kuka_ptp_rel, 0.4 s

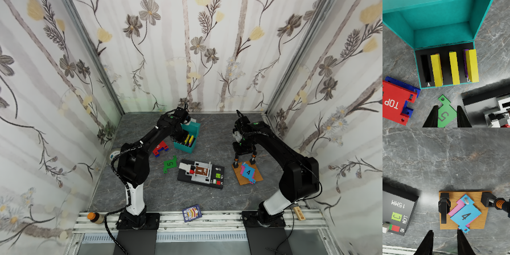R joints 16 93 78 -70 1 4, 298 -224 150, 8 1 -100, 20 -98 1, 29. L joints -27 111 99 -58 1 3, 402 103 154, 29 -15 -95, -51 -86 -2, 24. Camera -130 52 908, 63 -1 -78, -2 -100 0

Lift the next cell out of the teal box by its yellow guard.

R: GRIP(29.5)
L: PTP_REL {A1 -0.93, A2 2.09, A3 1.47, A4 2.21, A5 -1.29, A6 -5.28}
L: GRIP(23.0)
